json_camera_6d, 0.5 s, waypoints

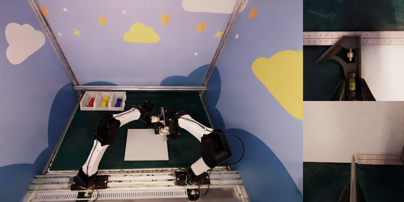R 124 249 876, -13 67 73, -3 -74 67, 7. L 21 194 983, 48 57 66, 2 75 -66, 27. Camera 891, 3 -67 -74
{"right": {"position": [0.124, 0.249, 0.876], "rotation": [-0.991, -0.068, -0.113, -0.026, -0.740, 0.672], "gripper": 0.007}, "left": {"position": [0.021, 0.194, 0.983], "rotation": [0.875, -0.336, -0.350, 0.022, 0.748, -0.664], "gripper": 0.027}}

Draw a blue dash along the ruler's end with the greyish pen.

{"right": {"position": [0.122, 0.247, 0.880], "rotation": [-0.991, -0.079, -0.105, -0.010, -0.752, 0.659], "gripper": 0.000}, "left": {"position": [0.021, 0.194, 0.983], "rotation": [0.879, -0.334, -0.340, 0.027, 0.747, -0.664], "gripper": 0.000}}
